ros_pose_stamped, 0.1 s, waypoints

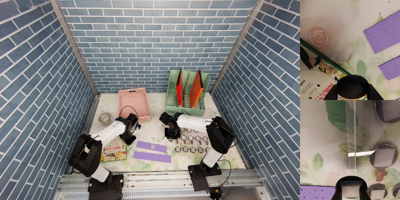R 218 -133 50, -2 -2 -100, -18 -98 2, 24. L 218 167 69, 0 0 -100, -73 -68 0, 39. Camera -139 68 891, 66 -8 -75, -11 -99 1
right_pose: {position: {x: 0.2184, y: -0.1331, z: 0.0498}, orientation: {x: 0.996, y: -0.092, z: -0.009, w: 0.011}}
right_gripper: {position: 0.0235}
left_pose: {position: {x: 0.2180, y: 0.1669, z: 0.0685}, orientation: {x: -0.917, y: 0.398, z: -0.001, w: 0.002}}
left_gripper: {position: 0.0386}

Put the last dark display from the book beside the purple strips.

right_pose: {position: {x: 0.2032, y: -0.1771, z: 0.0485}, orientation: {x: 0.997, y: -0.083, z: -0.001, w: 0.003}}
right_gripper: {position: 0.0185}
left_pose: {position: {x: 0.2293, y: 0.1214, z: 0.0578}, orientation: {x: -0.925, y: 0.381, z: 0.006, w: -0.002}}
left_gripper: {position: 0.0344}
